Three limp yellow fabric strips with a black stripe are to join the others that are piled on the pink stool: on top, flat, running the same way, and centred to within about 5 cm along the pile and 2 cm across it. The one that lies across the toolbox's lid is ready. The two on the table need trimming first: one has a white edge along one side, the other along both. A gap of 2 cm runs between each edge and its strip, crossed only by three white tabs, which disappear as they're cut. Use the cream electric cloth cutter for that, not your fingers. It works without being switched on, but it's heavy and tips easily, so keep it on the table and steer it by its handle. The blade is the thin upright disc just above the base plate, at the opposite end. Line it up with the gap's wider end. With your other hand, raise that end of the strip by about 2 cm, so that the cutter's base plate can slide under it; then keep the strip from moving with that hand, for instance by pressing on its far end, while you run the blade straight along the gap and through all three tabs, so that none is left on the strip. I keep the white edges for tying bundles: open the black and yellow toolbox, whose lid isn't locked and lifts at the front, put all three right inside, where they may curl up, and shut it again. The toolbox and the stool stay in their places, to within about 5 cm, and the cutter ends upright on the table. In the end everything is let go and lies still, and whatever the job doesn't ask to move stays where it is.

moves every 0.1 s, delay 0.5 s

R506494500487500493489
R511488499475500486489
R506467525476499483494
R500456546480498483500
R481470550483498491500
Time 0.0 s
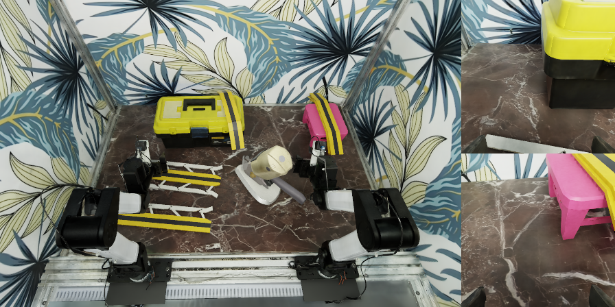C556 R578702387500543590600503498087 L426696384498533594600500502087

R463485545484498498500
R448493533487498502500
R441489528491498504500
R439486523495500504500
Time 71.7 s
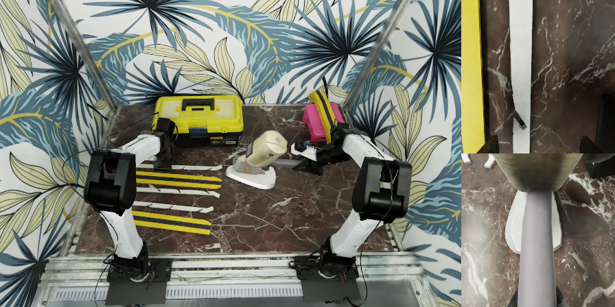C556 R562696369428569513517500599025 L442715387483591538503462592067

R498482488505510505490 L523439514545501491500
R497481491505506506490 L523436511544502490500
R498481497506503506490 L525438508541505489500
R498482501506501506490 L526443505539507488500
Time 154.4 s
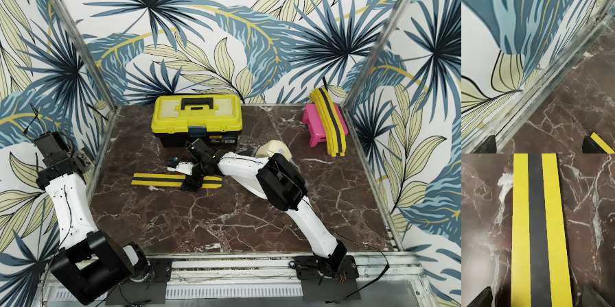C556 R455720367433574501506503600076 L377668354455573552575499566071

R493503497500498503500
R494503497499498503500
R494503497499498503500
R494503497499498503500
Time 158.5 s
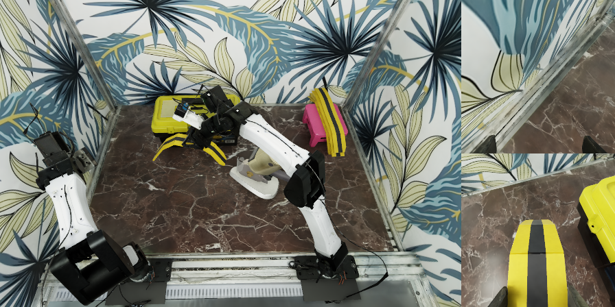C556 R467656380421560510519509598050 L377668354455573552575499566071

R579411541523529517490
R583418536522529515490
R586433526516526509490
R587442519510523504490
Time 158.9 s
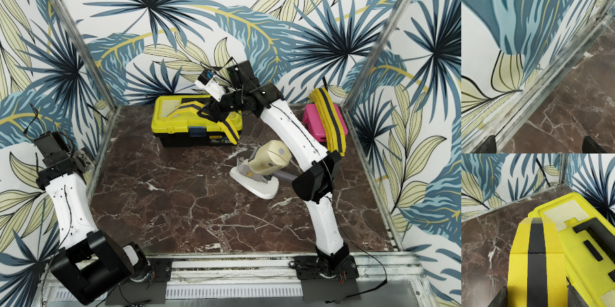C556 R481646396421554529539508592050 L377668354455573552575499566071

R588443513508520501490
R590446506506519498490
R589443503507519497490
R588447502507518496490
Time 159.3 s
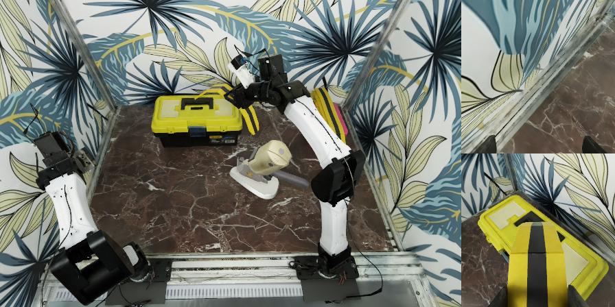C556 R507643413433551554567508574050 L377668354455573552575499566071

R587454504508518495504
R587463507508518494500
R587464511511518494490
R588459515516518493490
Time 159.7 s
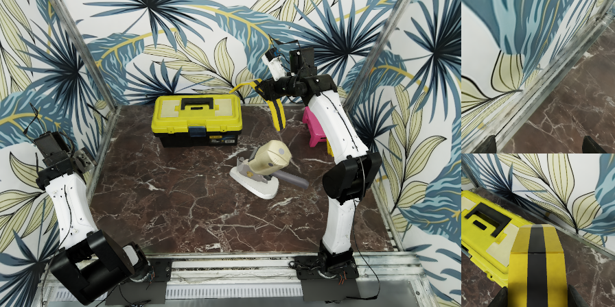C556 R535641420448558563581510557050 L377668354455573552575499566071

R588456514519519492490
R589454512520519490490
R588454511520519489490
R587459512519519489490
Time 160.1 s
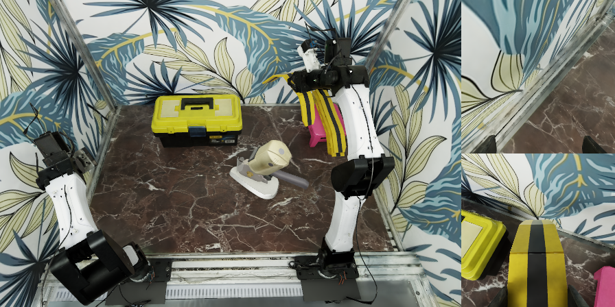C556 R559639424462562569591509542050 L377668354455573552575499566071

R559464509516512491490
R530465506514506493490
R509470505512501494490
R499478506511499495504
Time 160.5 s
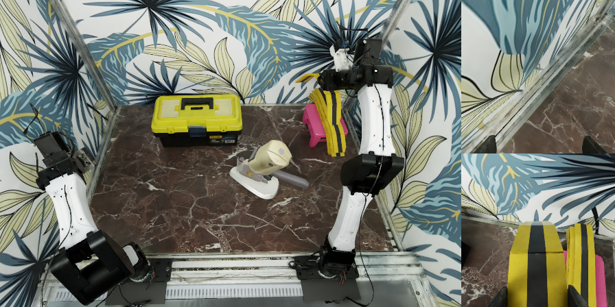C556 R587642428480564574597504522050 L377668354455573552575499566071

R501494508509499495500
R502500508509499495490
R503495509513499494490
R503489512518499494490
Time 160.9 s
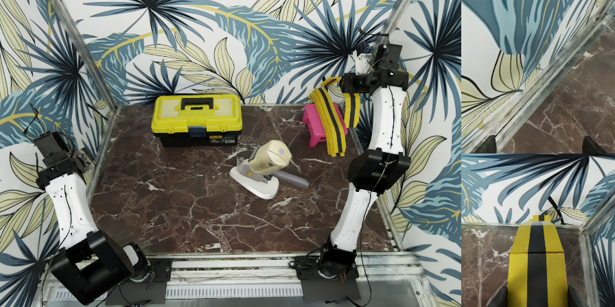C556 R606647431493566575600501508050 L377668354455573552575499566071

R503483512521499493490
R504477515524500492490
R504471516525499492490
R504469517524499492490
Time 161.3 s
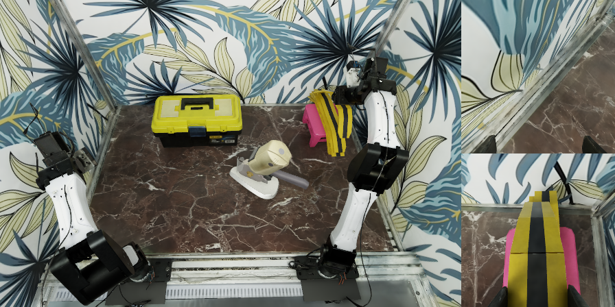C556 R605667430490575565599505509050 L377668354455573552575499566071

R503475514519500494490
R503483512515500495490
R502486508511500496490
R501490504507500497490
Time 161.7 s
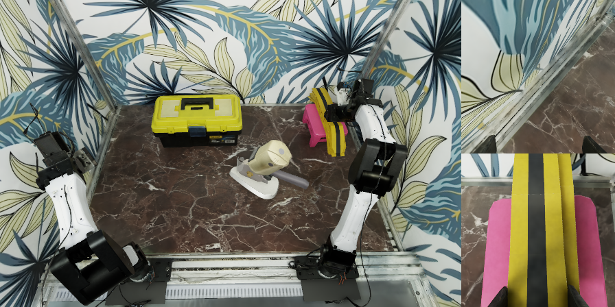C556 R604687428490577563599506509050 L377668354455573552575499566071

R500493500504500498490
R499497497501500499490
R499496496501500499504
R499496496
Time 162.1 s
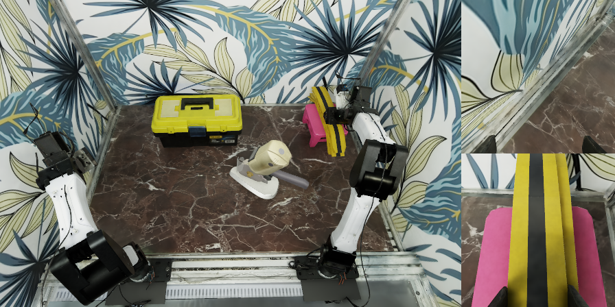C556 R605688431492570571600502510050 L377668354455573552575499566071

R499496496500500499490
R499496496
R499496496
R499496496
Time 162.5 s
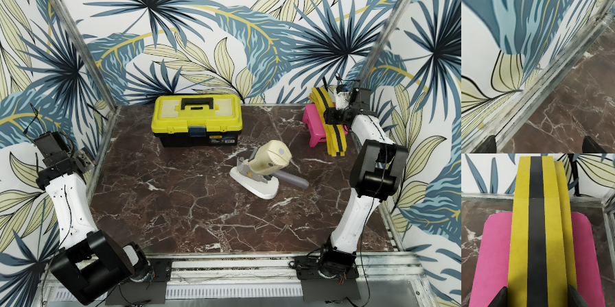C556 R605688431492569572600501510050 L377668354455573552575499566071

R499496496
R499496496
R499496498
R500495500500500500490
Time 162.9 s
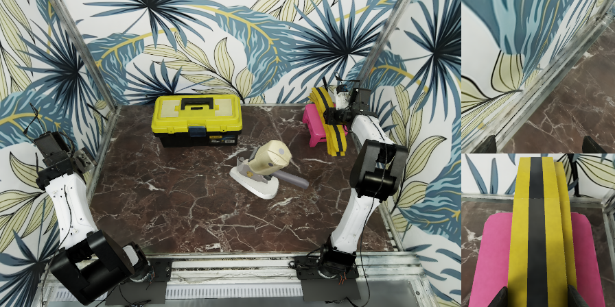C556 R605688431492568573600501510050 L377668354455573552575499566071

R500495500
R500495500500500500504
R500495500500500500490
R500495500500500500493
R500495500500500500493
R500495500500500500493
R500495500
R500495500
R500495500
R500496500
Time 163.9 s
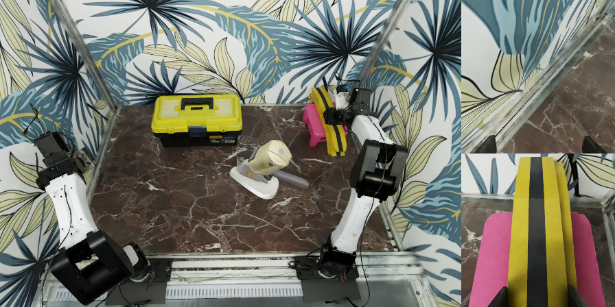C556 R605688431492568572600501510050 L377668354455573552575499566071

R500496500
R500496500
R500496500
R500496500
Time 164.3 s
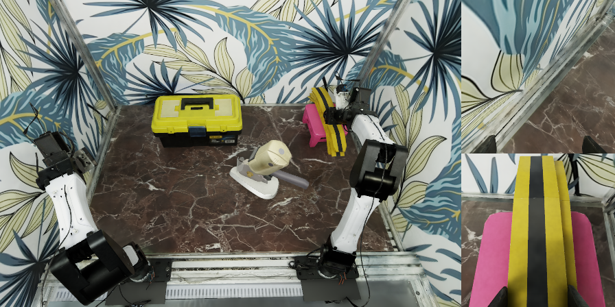C556 R605688431492569572600501510050 L377668354455573552575499566071

R500496500
R500496500
R500496500
R500496500
R500496500
R500496500
R500496500
R500497500
R500497500
R500497500
R500497501
R500495500
R500492501
R500492501
R500493501
R500493501
R500493502
R500493502
R500493502
R500493502
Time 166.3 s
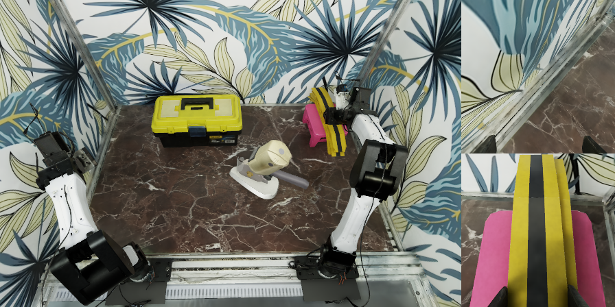C556 R605688431492570571600502510050 L377668354455573552575499566071

R501493502
R501493502
R501493503
R501493503
R501493503
R501494503
R501494503
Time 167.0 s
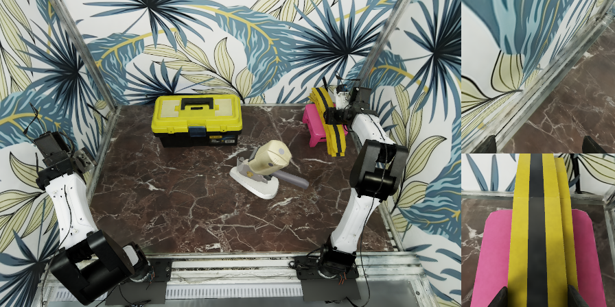C556 R605688431492570571600502510050 L377668354455573552575499566071

R501494503
R501494503
R501494503
R501494503
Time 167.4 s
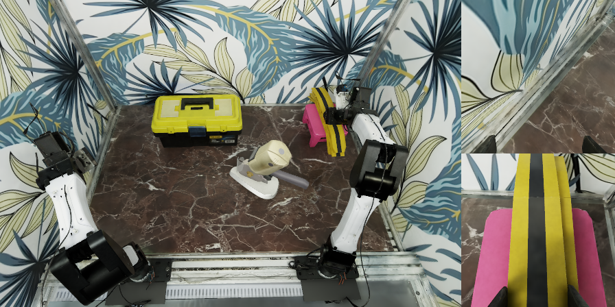C556 R605688430492570571600502510050 L377668354455573552575499566071

R501494503
R501495503
R501496503
R500497502
R500498502
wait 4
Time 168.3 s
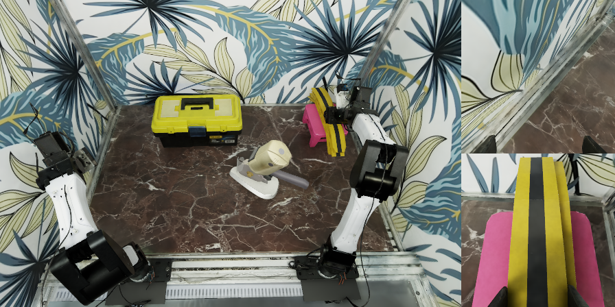C556 R605687431492569571600502510050 L377668354455573552575499566071

hold
hold
R499504497498500501527
R498507494496500501527
